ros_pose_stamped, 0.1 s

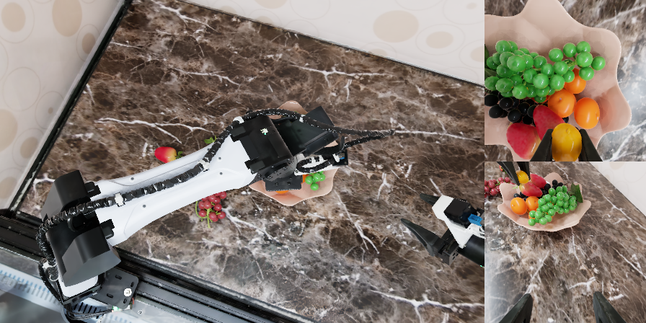R 340 -280 151, 39 75 -53, 92 -37 14, 58. L 349 -21 124, 23 -21 -95, -92 -38 -14, 22. Camera 156 14 748, 27 9 -96, 33 -94 0
right_pose: {position: {x: 0.3398, y: -0.2804, z: 0.1513}, orientation: {x: -0.708, y: -0.515, z: -0.432, w: 0.217}}
right_gripper: {position: 0.0575}
left_pose: {position: {x: 0.3493, y: -0.0214, z: 0.1245}, orientation: {x: 0.814, y: -0.558, z: 0.158, w: 0.023}}
left_gripper: {position: 0.0219}

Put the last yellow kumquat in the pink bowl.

right_pose: {position: {x: 0.3398, y: -0.2803, z: 0.1512}, orientation: {x: -0.707, y: -0.515, z: -0.432, w: 0.217}}
right_gripper: {position: 0.0573}
left_pose: {position: {x: 0.3575, y: -0.0343, z: 0.1002}, orientation: {x: 0.815, y: -0.555, z: 0.168, w: 0.011}}
left_gripper: {position: 0.0187}
